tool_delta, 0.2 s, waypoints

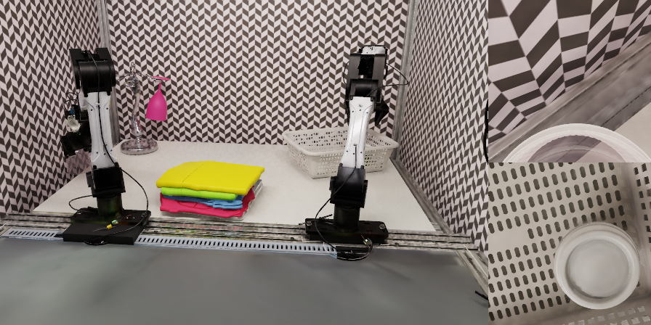R 408 366 1402, -1 96 29, 100 0 3, 86. L -551 450 1320, -52 70 48, 68 1 73, 71. Camera 541, 0 34 94, 100 0 0

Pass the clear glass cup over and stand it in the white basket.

R500500500500500500501 L501498499501500500495
